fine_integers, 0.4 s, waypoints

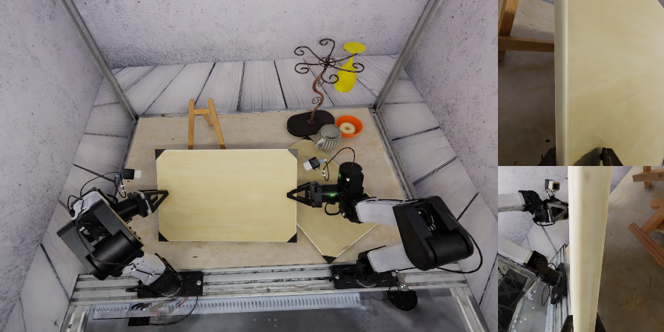R 226 -87 157, 8 99 -11, 62 -13 -77, 10. L 253 330 152, 59 -74 -31, -48 -64 60, 29. Camera -149 44 891, 56 0 -83, -4 -100 -2
22635,-8678,15723,-16355,-5081,-5696,1018,25265,33007,15210,20201,-2135,10363,2940

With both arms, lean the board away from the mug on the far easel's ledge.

37933,-4670,22190,-16166,-5723,-6615,0,39465,37325,21991,19186,-2526,12212,2420
